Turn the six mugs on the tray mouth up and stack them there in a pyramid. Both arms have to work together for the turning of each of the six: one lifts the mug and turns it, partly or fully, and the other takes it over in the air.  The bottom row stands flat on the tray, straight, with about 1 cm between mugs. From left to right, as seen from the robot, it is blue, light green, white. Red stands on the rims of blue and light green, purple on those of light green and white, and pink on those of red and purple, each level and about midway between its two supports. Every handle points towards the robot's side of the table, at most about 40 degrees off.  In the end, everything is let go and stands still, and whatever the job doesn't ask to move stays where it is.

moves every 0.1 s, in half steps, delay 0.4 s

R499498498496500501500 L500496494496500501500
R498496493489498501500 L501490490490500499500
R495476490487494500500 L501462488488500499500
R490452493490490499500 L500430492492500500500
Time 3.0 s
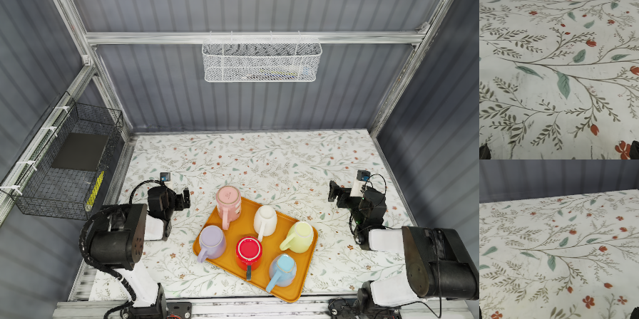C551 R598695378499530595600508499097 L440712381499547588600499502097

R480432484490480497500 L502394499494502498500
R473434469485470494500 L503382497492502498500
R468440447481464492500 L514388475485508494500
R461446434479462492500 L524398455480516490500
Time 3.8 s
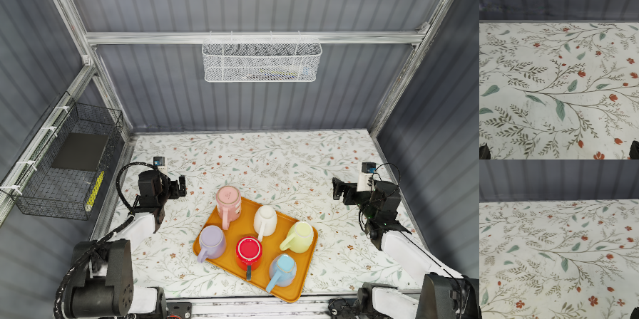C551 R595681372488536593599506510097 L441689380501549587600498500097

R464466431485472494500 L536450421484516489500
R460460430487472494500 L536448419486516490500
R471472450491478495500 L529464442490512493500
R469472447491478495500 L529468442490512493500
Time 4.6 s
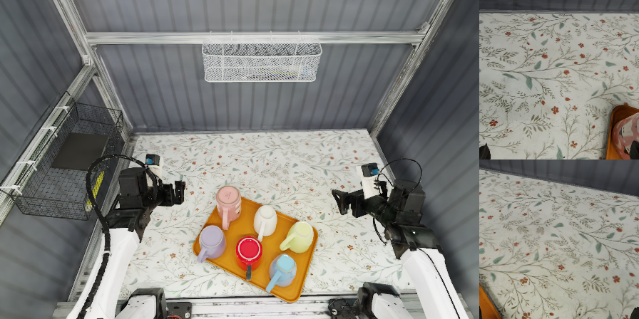C551 R586668356469547583594502534097 L448671361516558580599488489097

R463470439491476495500 L534464435490510491500
R457456431491474495500 L539456424488512490500
R457450427493472496500 L537448417491510489500
R458454421491474495500 L535448414491510489500
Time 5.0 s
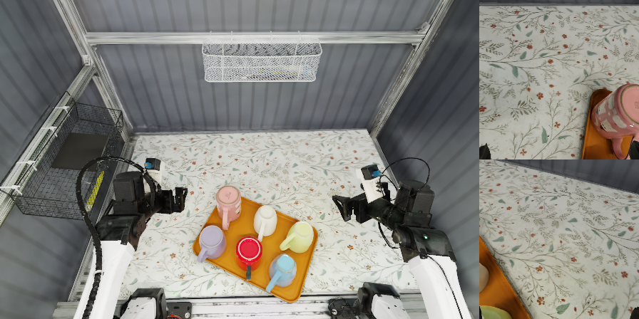C551 R583663349463550578591501542097 L452666352522560577597485483097

R460460422489476495500 L533456414489508488500
R459452413488474492500 L536450406487506488500
R460446407486476490500 L536440398488504490500
R463440406489478488500 L532430403490502491500
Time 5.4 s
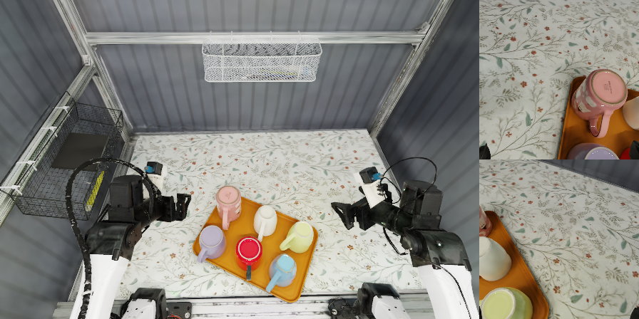C551 R577656339456553572585500552097 L458658341529562573596481478097

R465444413487482488500 L522434411490496493500
R476458431486490490500 L510444430492492493500
R486464448486496492500 L501454446493490496500
R497476468490504493500 L492470469494486498500
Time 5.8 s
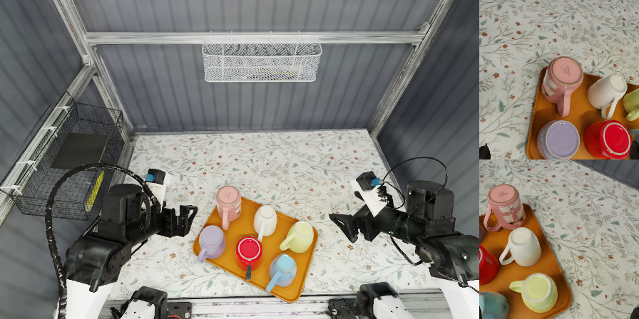C551 R569645327447556563575498566097 L467648326540561568591475468097

R500480477493506494500 L490478483494486500500
R504486487495506496500 L490484493496486501500
R506488493496508499500 L488486499498488501500
R507488498498508499500 L492488498500492500500
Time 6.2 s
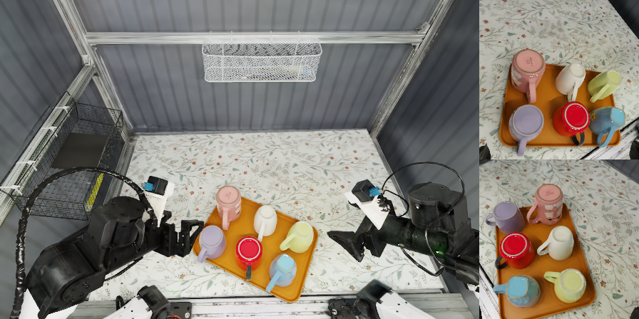C551 R561637315438559552563498577097 L473637314550559563587471460097

R502488494500502500500 L495488496502496501500
R502488494 L494488498
R504490499 L493490504502494501500
R506492500 L490494505502492501500
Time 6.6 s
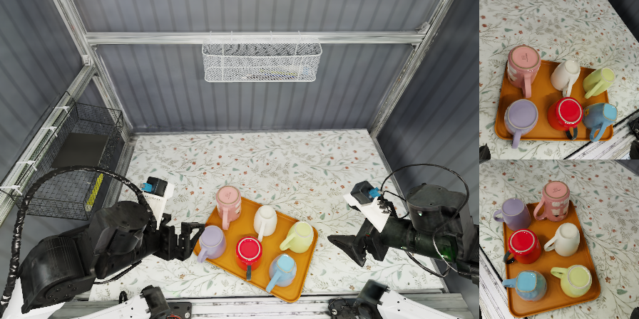C551 R560634311439562549562499578097 L474634310550561562587469461097

R504492501 L492494506502494501500
R504492501 L492494506502494501500
R504492501 L493494504
R504492501 L495496503
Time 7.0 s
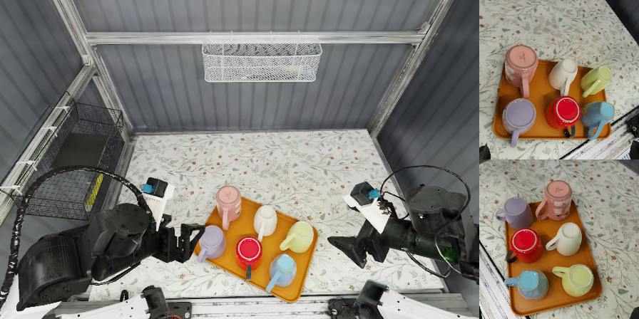C551 R560634310439562549561499579097 L475633309550561561586469460097

R502496501 L495496503
hold
hold
hold
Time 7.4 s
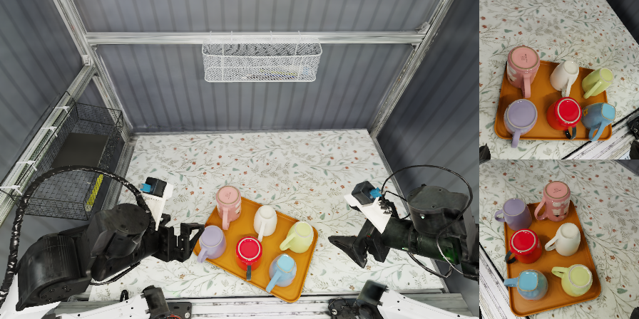C551 R560633311439562550562499578097 L474633310549560562587469461097

hold
hold
L514508508
L529514515502504499500
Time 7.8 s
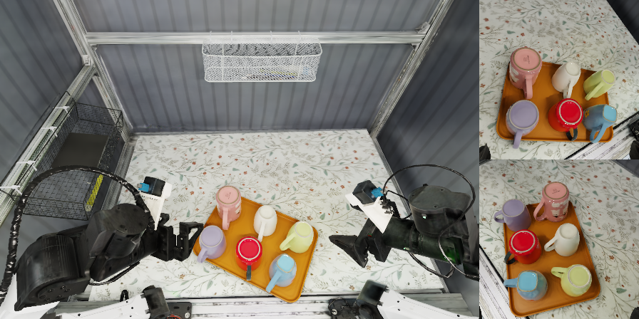C551 R560633311439562550563499578097 L474633310549560563587470462097

L548534529501506502500
L562550537500508506500
L559544534500510506500
L563544533500512506500
L563544533500514506500
L567552536500514508500
L554540528500512506500
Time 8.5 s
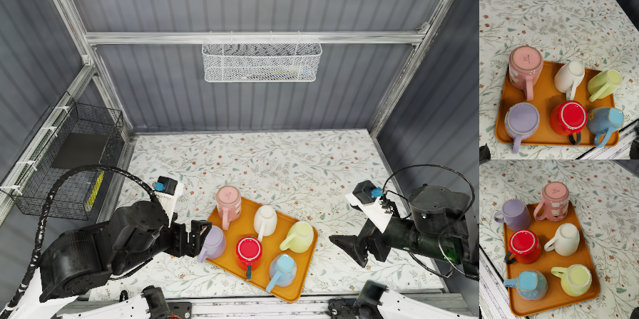C551 R560633311439562550563499578097 L477637313546562563588472463097

L554540528498512506500
L554542528498512506500
L559554532497512510500
L549546525498512508500
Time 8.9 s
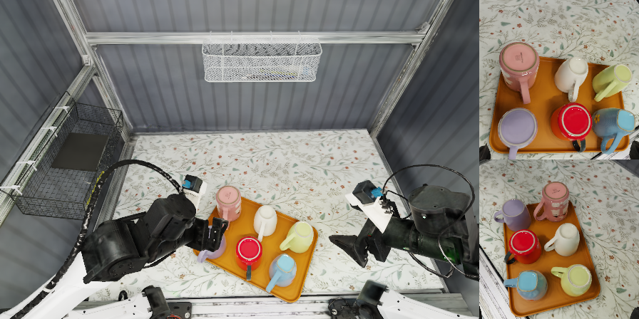C551 R560633311439562550563499578097 L487647319543568560589478460097

L549548525497512510500
L553550526495514509500
L558552529495514509500
L545546524496512507500
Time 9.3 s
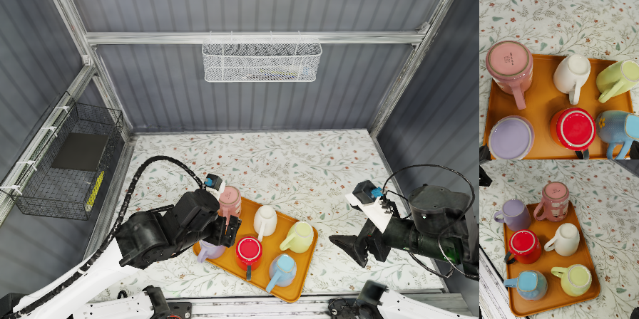C551 R560633311439562550563499578097 L495655324540572556589483458097

L545548524495512509500
L547548524495512509500
L558558529492514512500
L545542524494512507500
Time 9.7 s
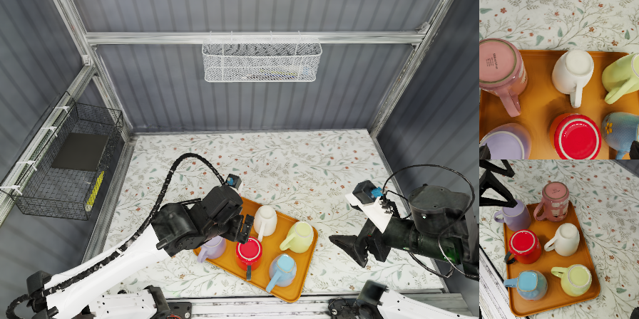C551 R560633311439562550563499578097 L501663328536577553589488456097

L547534524494512505500
L547526526497512503500
L552532528494512505500
L540528520495510503500
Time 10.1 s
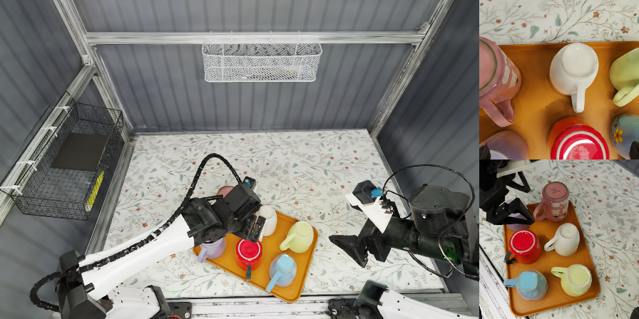C551 R560633311439562550563499578097 L509675333530583547588495453097

L531522515496510501500
L525514514496508501500
L527514516496508501500
L525516514496508501500
